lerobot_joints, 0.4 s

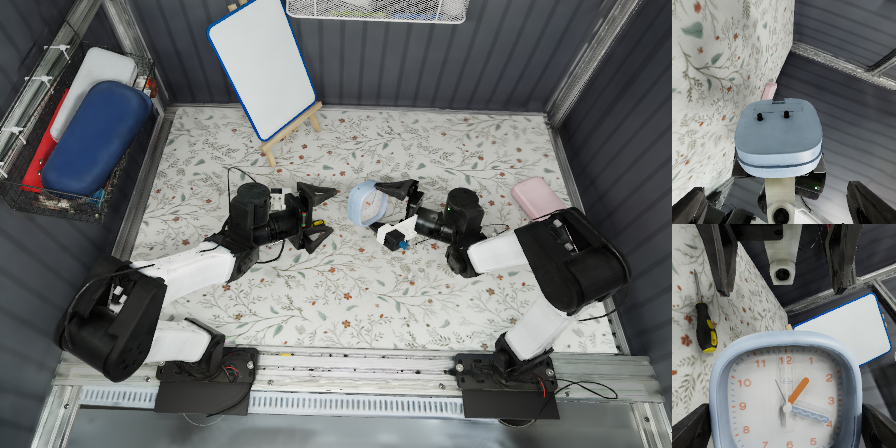R joints 24 97 28 61 -40 -72, 312 -39 145, 41 90 -12, 42 -7 90, 92. L joints -26 73 26 28 33 -97, 283 65 163, 48 -83 -28, 41 -7 91, 93. Camera -169 45 885, 51 0 -86, 3 -100 1
{"right_j1.pos": 24.1, "right_j2.pos": 97.3, "right_j3.pos": 27.7, "right_j4.pos": 60.8, "right_j5.pos": -40.4, "right_j6.pos": -72.2, "right_grip.pos": 99, "left_j1.pos": -25.8, "left_j2.pos": 73.3, "left_j3.pos": 25.8, "left_j4.pos": 28.0, "left_j5.pos": 32.7, "left_j6.pos": -96.6, "left_grip.pos": 99}

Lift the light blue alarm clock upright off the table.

{"right_j1.pos": 23.2, "right_j2.pos": 100.2, "right_j3.pos": 30.1, "right_j4.pos": 64.6, "right_j5.pos": -44.9, "right_j6.pos": -73.8, "right_grip.pos": 91, "left_j1.pos": -27.5, "left_j2.pos": 76.1, "left_j3.pos": 27.0, "left_j4.pos": 33.2, "left_j5.pos": 30.1, "left_j6.pos": -97.4, "left_grip.pos": 100}
